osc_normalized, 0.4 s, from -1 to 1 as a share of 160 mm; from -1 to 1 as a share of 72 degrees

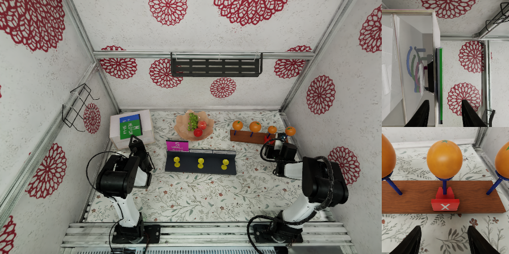R 417 -391 61, 86 -12 -50, -14 -99 0, 59. L 403 364 149, 88 47 1, -1 0 100, 40. Camera -115 75 894, 63 -1 -78, 0 -100 0

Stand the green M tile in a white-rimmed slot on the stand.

[0.000, 0.000, 0.000, 0.000, 0.000, 0.000, -0.28, -0.003, 0.005, -0.005, 0.000, 0.000, 0.000, 0.15]
